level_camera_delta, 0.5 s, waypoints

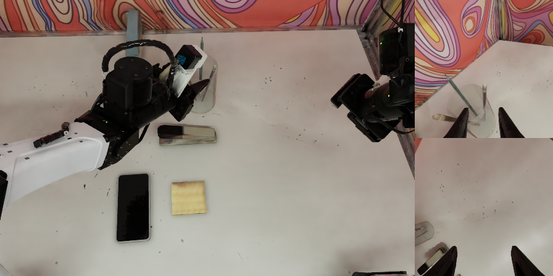R 301 543 349, -1 91 42, 72 29 -62, 64. L -1 540 426, 65 27 70, 68 20 -71, 34. Camera 723, 3 88 47, 100 -4 0

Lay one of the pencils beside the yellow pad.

R500500500500500500501 L499493502502498498499
